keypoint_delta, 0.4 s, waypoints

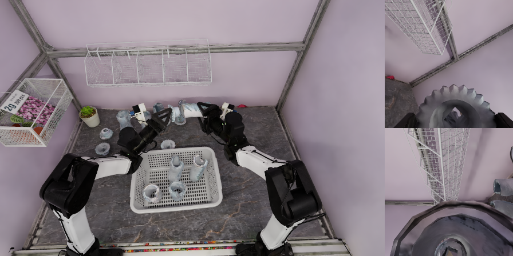R 25 592 585, -63 0 78, 0 100 0, 56. L -100 594 567, 66 -25 71, 17 -87 -47, 69. Camera 876, -1 77 64, 100 1 0

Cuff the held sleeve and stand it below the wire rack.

R500500500500541500500459500 L503499501496536515510463478
